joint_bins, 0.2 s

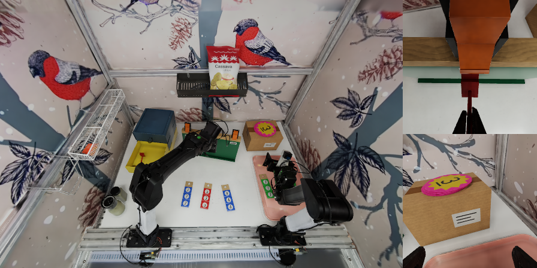R joints -4 89 11 70 8 6, 362 -353 127, 97 -20 -15, -22 -97 -10, 96. L joints -40 107 97 -46 -16 -23, 396 27 198, 58 -13 -80, -22 -98 1, 5. Camera -116 61 899, 64 0 -77, -1 -100 -1

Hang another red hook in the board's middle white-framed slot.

128 128 128 128 128 128 255 128 131 133 127 128 128 0
